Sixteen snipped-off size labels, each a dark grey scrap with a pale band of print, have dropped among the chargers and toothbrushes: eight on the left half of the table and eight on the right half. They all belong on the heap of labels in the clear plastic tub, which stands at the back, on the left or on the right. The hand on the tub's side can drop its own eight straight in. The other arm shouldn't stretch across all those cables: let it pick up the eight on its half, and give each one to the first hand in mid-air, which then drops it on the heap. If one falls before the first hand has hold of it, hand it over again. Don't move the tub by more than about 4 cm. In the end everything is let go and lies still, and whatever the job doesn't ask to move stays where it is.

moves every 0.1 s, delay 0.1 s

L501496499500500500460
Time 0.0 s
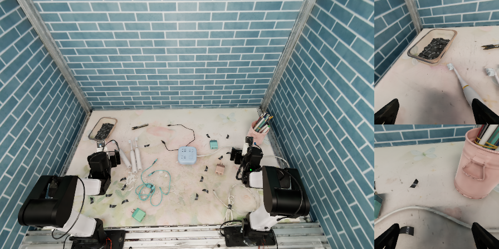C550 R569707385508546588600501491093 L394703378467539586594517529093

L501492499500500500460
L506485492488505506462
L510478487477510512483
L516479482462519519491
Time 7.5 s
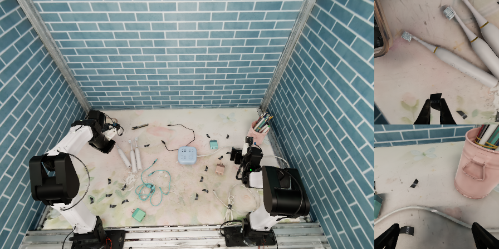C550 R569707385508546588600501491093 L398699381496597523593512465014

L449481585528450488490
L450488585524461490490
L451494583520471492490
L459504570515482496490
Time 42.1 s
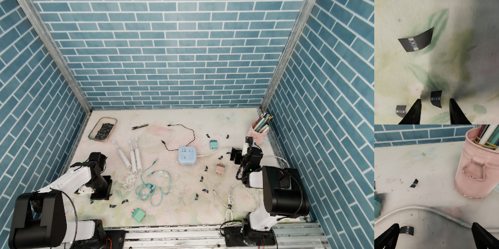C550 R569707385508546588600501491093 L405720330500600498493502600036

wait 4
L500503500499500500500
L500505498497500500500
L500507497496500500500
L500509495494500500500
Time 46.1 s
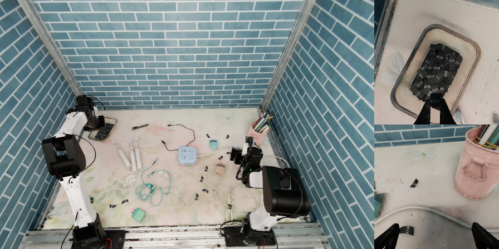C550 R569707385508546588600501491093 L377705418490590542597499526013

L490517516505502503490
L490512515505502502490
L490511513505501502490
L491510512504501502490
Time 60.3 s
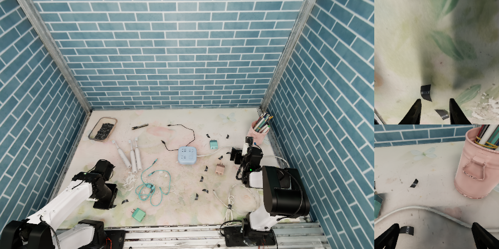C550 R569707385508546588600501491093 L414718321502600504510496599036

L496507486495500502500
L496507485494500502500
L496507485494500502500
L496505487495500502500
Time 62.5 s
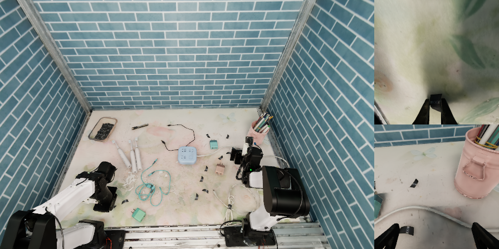C550 R569707385508546588600501491093 L413721317499600494510506599015

L499503490494500500488
L499503490494500500488
L499502491495500500488
L499500494498500500490
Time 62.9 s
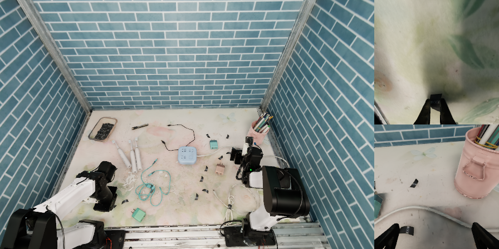C550 R569707385508546588600501491093 L413721317499600493510507599014

L500498496501500499490
L500490499504500499490
L501483503506500498490
L499468511506501499490
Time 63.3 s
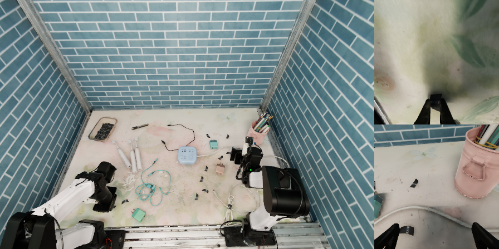C550 R569707385508546588600501491093 L413720317499600496510504599014

L496454518504502499490
L490447540507512501490
L482449553509521502490
L477461564510531505490
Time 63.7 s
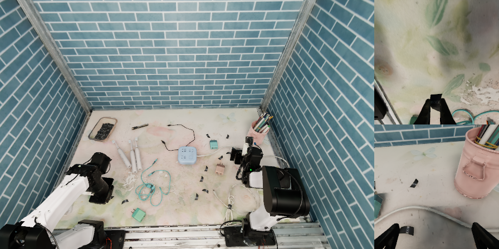C550 R569707385508546588600501491093 L411707326500600504513496599014

L475469571512538508490
L474475578515542510490
L473477585517544512490
L471479590519544514490
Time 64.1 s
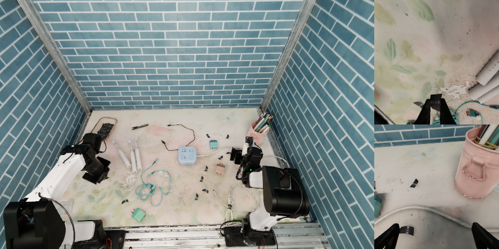C550 R569707385508546588600501491093 L403698348496599514547490588014

L471480594520544515490
L471482596520542517490
L470483598520541518490
L470485599519538519490
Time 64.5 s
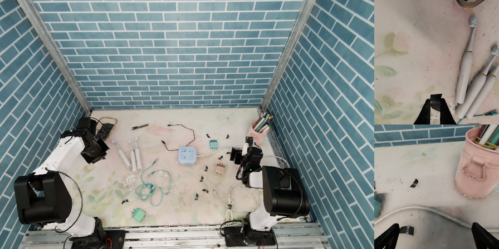C550 R569707385508546588600501491093 L396696370493596526575487565014

L469485600519536519490
L468488600518531518490
L468490599517528517490
L469496596514521513490
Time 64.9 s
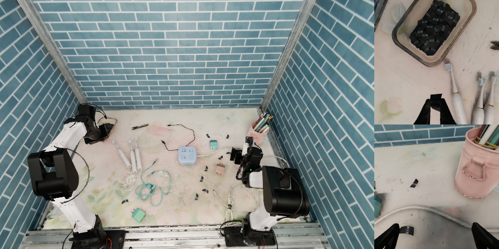C550 R569707385508546588600501491093 L387696397490591540593494537014

L471501592512515509490
L476511576509510505490
L481519558506507503490
L488524533504505501490
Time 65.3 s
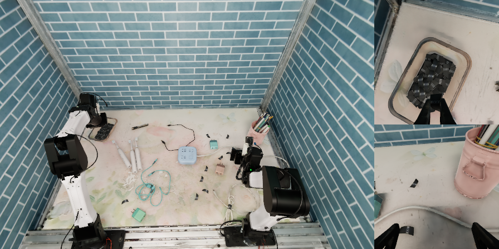C550 R569707385508546588600501491093 L378701424487587548597501525014

L493524519504504500490
L495514513505503500490
L495508514507503500490
L495502515507502500490
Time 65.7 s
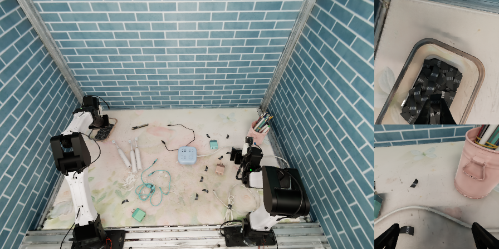C550 R569707385508546588600501491093 L377708426487588546597502523014

L495502514507502500490
L495500513506502500490
L495500512506502499490
L495500512505502499490
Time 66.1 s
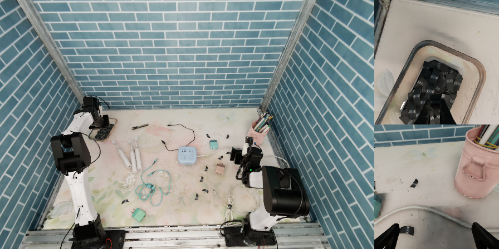C550 R569707385508546588600501491093 L377708426487587547597502523014

L495500512505502499490
L496500510505502500490
L497499509504502500490
L500496507503502500490
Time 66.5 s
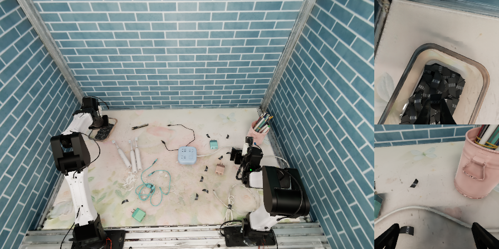C550 R569707385508546588600501491093 L376709428488586550597501522014

L501498503
L501499501
L500498501
L500498501
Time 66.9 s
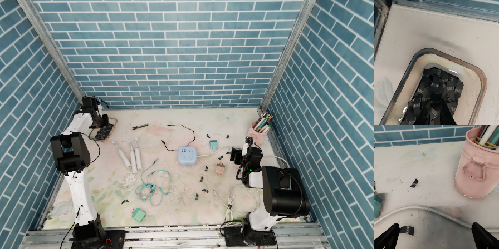C550 R569707385508546588600501491093 L376709429489585551598500521014

L500498501
hold
hold
hold
L500501498
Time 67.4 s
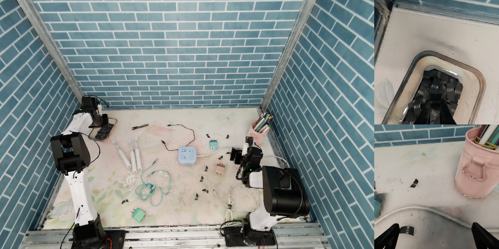C550 R569707385508546588600501491093 L376708429489585552598500521014

L500501498
L500501498
L500497498499499500524
L500492499500499500524
L504476491499501501519
L508463482498503502500
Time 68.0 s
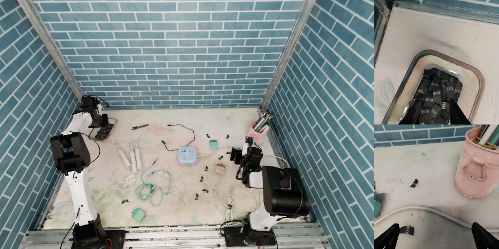C550 R569707385508546588600501491093 L376708429489586551598500521036

L520461457492514507500
L528455436489525512500
L536460420485535516500
L542471417483541517500
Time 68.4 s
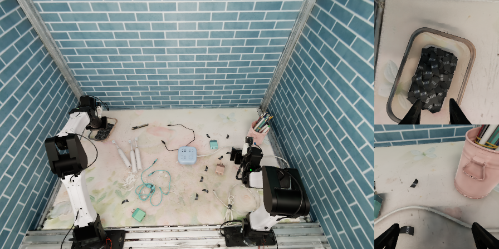C550 R569707385508546588600501491093 L382700413492591542600508503036

L542487415481545516500
L539498412479546515500
L537502410479546512500
L536501411481546510500
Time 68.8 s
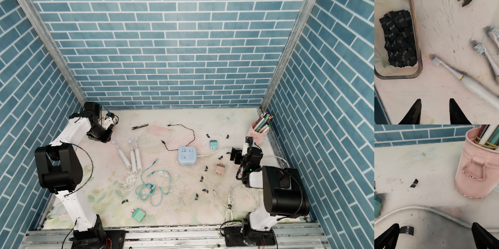C550 R569707385508546588600501491093 L396699388495597525589515458036

L537502411483545508500
L537504410483544506500
L536507410485540504500
L535510411486537502500
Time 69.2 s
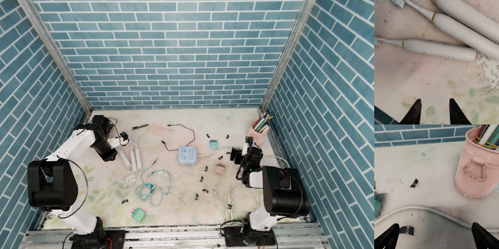C550 R569707385508546588600501491093 L408701362498600510562509422036

L534515411488529501500
L534518413490524500500
L531522421494514499500
L527525430497506499500
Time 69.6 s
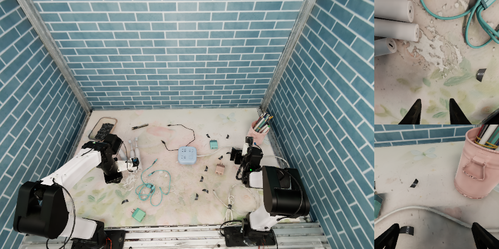C550 R569707385508546588600501491093 L419706340498600501538502408036

L519528450
L513530467500496498500
L507526485500494498500
L504522493501495498500
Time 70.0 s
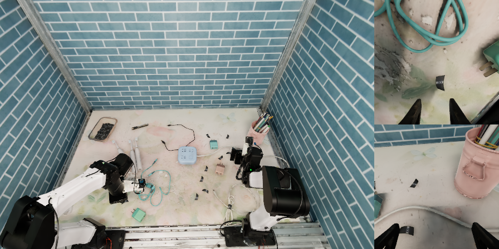C550 R569707385508546588600501491093 L425715324497600497532499405036

L504515497501496498500
L502512495
L501508493
L500505492
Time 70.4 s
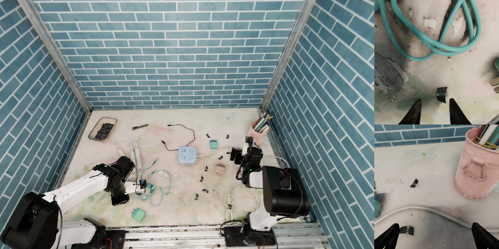C550 R569707385508546588600501491093 L426719325498600500535501406036

L500504490
L499504489
L499504488
L499503490
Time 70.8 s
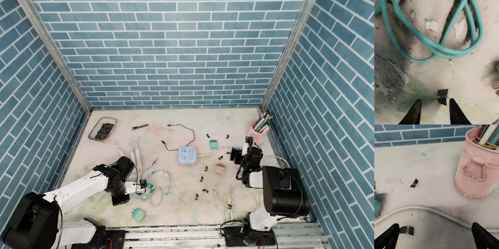C550 R569707385508546588600501491093 L425720324498600499536500407036

L500501494
L500499498
hold
hold
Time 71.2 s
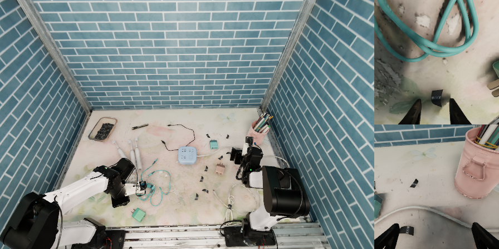C550 R569707385508546588600501491093 L426720323499600499536499407036

hold
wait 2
L499502498499501501500
L498505496497501502500
L497507495495501502500
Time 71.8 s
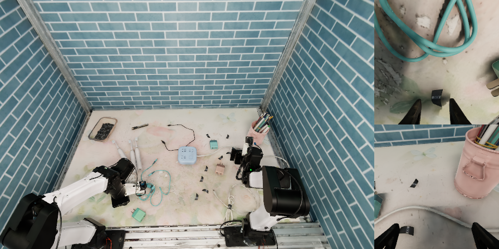C550 R569707385508546588600501491093 L426720323499600499536499407036

L497508494494500503500
L497509494494500503500
L496509494494500503500
L497507495495500502464
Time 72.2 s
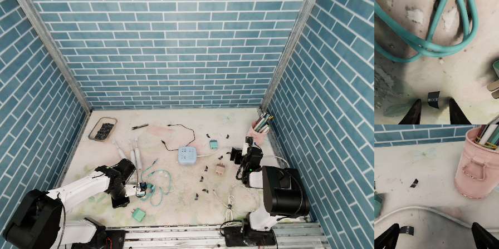C550 R569707385508546588600501491093 L425721322497600495536497407036

L497507495495500502464
L497507492494500502485
L497507491494500502488
L497507491494500502488
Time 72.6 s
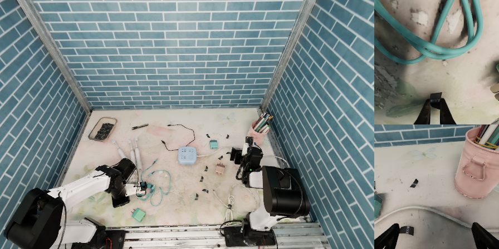C550 R569707385508546588600501491093 L425721323497600496536497407013

L497507492495500502488
L498503494497500501490
L499500496499500500490
R500497500500500500460 L500492499502500498490
R499493499500500500460 L501484501504500497490
R491483491495497496461 L498467509504499498490
R483473484490495491482 L493453516503497500490
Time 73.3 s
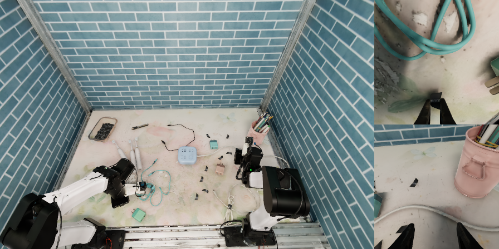C550 R569707384508547588600501491050 L425719322499600498536499407013

R472472475479488483490 L482447538506485501490
R468484467469483477500 L470448553509474502490
R468506456458479473500 L460459563511464502490
R470524446452477471500 L456469569512459502490
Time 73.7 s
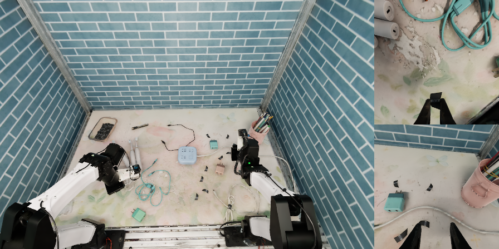C550 R557691381502557582598484509037 L419701338500600508557507418013

R471530440450473471500 L455478574515455500490
R472527438451470472500 L455481580518453498490
R472525438453468476500 L454483586521453496490
R471523436455466479500 L454484591523453494490
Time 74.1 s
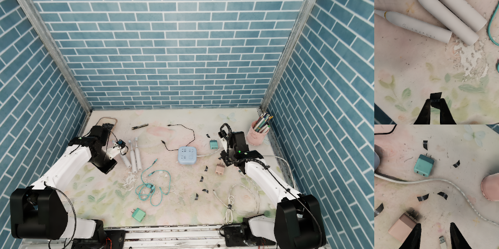C550 R544695369499585553584472547037 L406696358496598519587513453013

R469522434457464483500 L452486594524454492490
R466521434458463487500 L452488595524455491490
R463522434463467491500 L451491596523460490490
R461523434467471495500 L451494596522464490490
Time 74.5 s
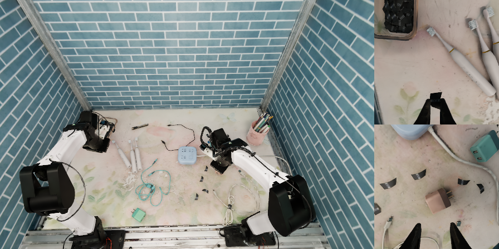C550 R532701354500598520556484581037 L392694384491594534599510498013

R465525439476481497500 L452500594518472492490
R469525448484490498500 L453506591515480494490
R481525461490497499500 L460516577511488497490
R490527471493501498500 L466525562507493498490
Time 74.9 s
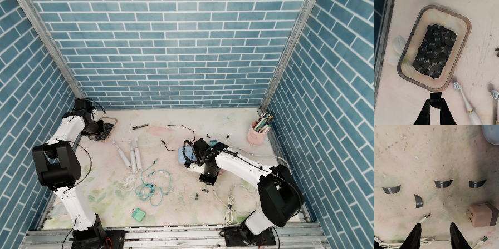C550 R520708339500600504538496592037 L378697410489589543598502522013

R498521483494503498500 L478530538504496500490
R500514490496503499500 L485530523504498501490
R501508491496502499500 L490521512504499501490
R503506490495501498500 L491515511505499501490
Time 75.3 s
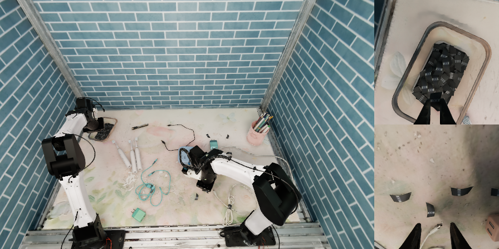C550 R518712338500600503540497591037 L375706417489590543597500524013

R504505489495501498500 L490509512504499502490
R505505488495501497500 L490507511504498502490
R505505488494500497500 L490506510503498502490
R505505489495500497500 L490507509503498502490
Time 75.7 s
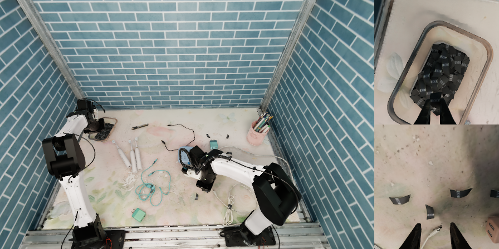C550 R518713338499600503541497591037 L375707418490589545597499524013

R504503491496500498500 L490507508502498502490
R504501493497500499500 L490507508502498502490
R502500496 L491507506
R501500498 L492503505
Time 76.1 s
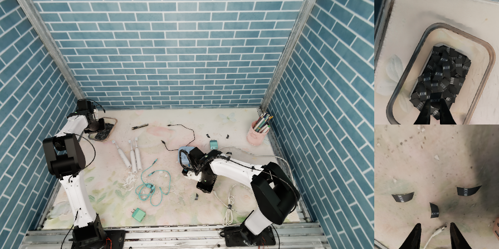C550 R519714336501600500541500591037 L374709419489589545597499524013

L495498504
L497495503
L498496502
L499496502
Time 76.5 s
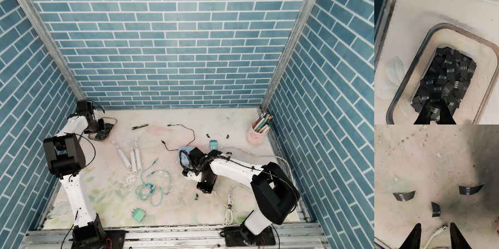C550 R519714335501600499541500591037 L373710419488588546597500525013

L500497501
L500497501
hold
hold
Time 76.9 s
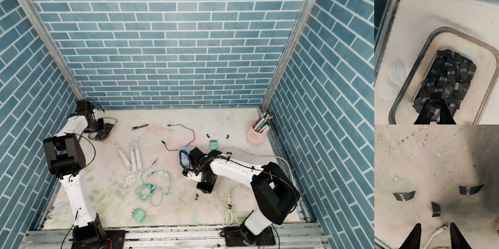C550 R519714335501600499541500591037 L372709420487588547597500525013

hold
L501501498
L501501498
R497501503501499500500 L501501498
R495502506502498501500 L501501498
R492509507502497501500 L501501498
R489516509502496501500 L501501498
R492519506501497500500 L501501499
R495518503
R497514502
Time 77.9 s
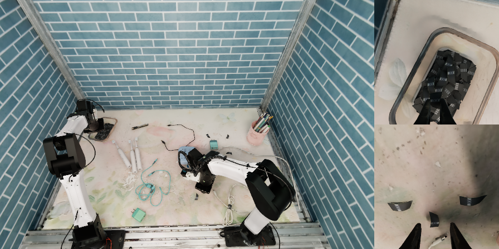C550 R518718336501600499540500592037 L373709420487588546597500525013

R497512502
R497510502500498500500
R498508501
R497506502
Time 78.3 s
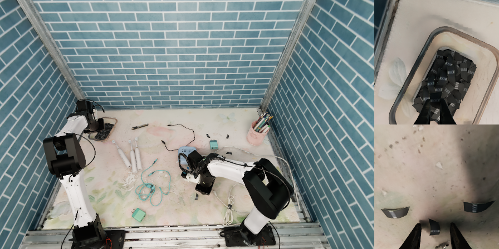C550 R518721336501600499539500592037 L373709420488588546597500525013

R498504501
R498503501
R498503501
R498503501
R498503501
R498503501
R498503500
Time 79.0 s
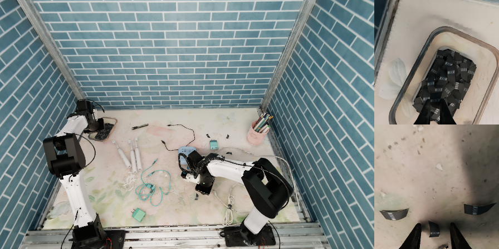C550 R518721336501600500539500592037 L373709420488588546597500525013

R499503500
R499503500
R499503500
R499503500
R499503500
R499503500500500499463 L500496500500501500526
R499502500500500499463 L500492500500501500526
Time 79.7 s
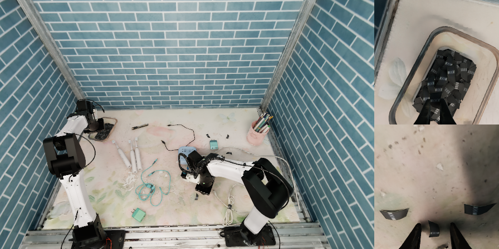C550 R517721337500600500538500592017 L373709420488588546597500525017

R500502499499500499483 L507476496500502500521
R500502498499500499488 L512461492501503500500
R500501498499500499488 L532456479503512498500
R500501498499500499488 L550451467505520497500
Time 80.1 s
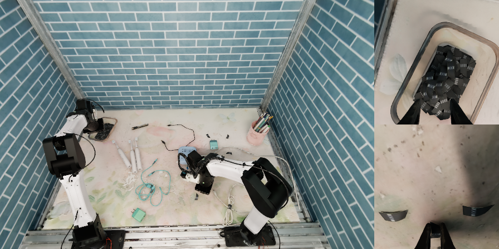C550 R517721337501600500538500592013 L373707417488589543597500525038

R500498498 L567455458508530495500
R500495499 L575463459510536494500
R498476501499503500490 L575474461513538494500
R497457503499506501490 L574480462515539494500
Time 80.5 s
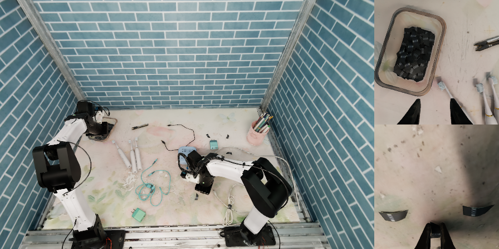C550 R517721337501600499538500592013 L394697401507588547600494497038

R493446510497526506490 L575480463519539494500
R492443514496545510490 L575477465522539494500
R494452514492560512490 L576476466525537494500
R495461513488568513490 L576476466527536494500
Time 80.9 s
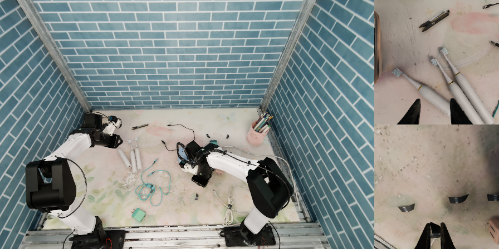C550 R514709341495600498558505582013 L413696388527582550594490466038

R492469512484571513490 L576478465528533494500
R489473513482572513490 L575478465529531494500
R486477515478572512490 L575478466530528494500
R484481517475572512490 L575477467530525494500
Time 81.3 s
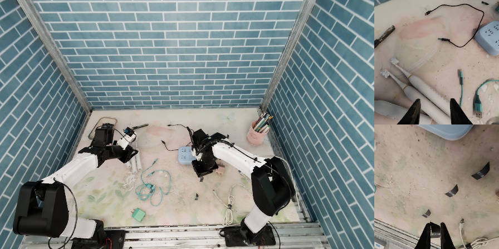C550 R511701347478597492595523519013 L439695372549569553575497434038

R483483518472571511490 L574478468529521494500
R482483519471570510490 L572478469527517494500
R479483521471564508490 L568480472523510495500
R477484523472559507490 L566481475519504495500
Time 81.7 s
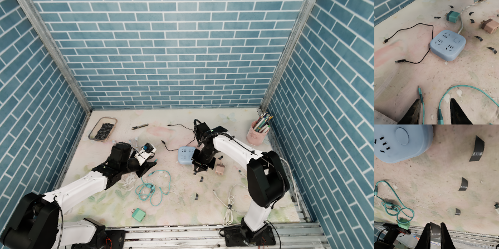C550 R506700352463592486583526451013 L464695358564558551556510418038

R475486521480542506490 L559482481515499494500
R474487516488527504490 L553487486511495494500
R480488510494516503490 L539495496506492496500
R485488506498509502490 L531494503505492496500
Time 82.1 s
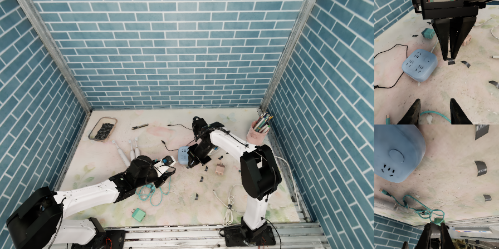C550 R500699356456588484563517424013 L482695349568553551551517416038

R492489503499506501490 L520486511506493494500
R496490504501504501490 L514482513506495493500
R498490505501503501490 L508482510505497494500
R498491504501503501490 L507484507505498495500
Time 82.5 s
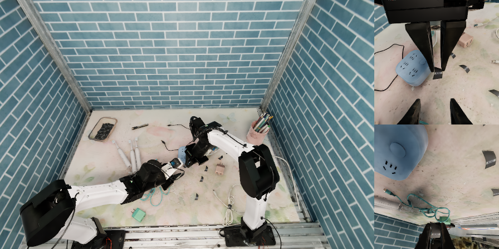C550 R498699356455588484559516421013 L487697350564553555555518419038

R498491504 L507485505504499495500
R498491505 L507486504504499495500
R498491504 L507486503504500495500
R499493502 L507486503504500495500
